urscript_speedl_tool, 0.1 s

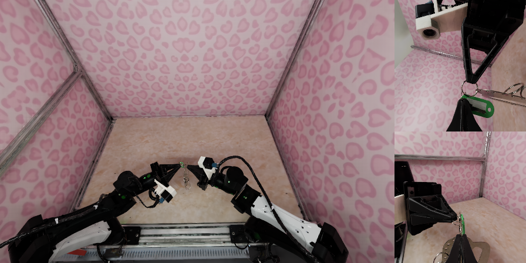R -35 607 312, -91 -2 42, 42 0 91, 2. L -88 603 315, 89 -14 43, 22 97 -12, 1. Camera 885, -1 77 64, 100 1 0

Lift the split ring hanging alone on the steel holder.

speedl(in_tool([0.028, -0.066, -0.023, 0.41, -0.12, 0.51]), a=5) # right
rq_move(255) # right
speedl(in_tool([0.073, -0.040, -0.021, -0.36, 0.36, -0.24]), a=5) # left
rq_move(255) # left
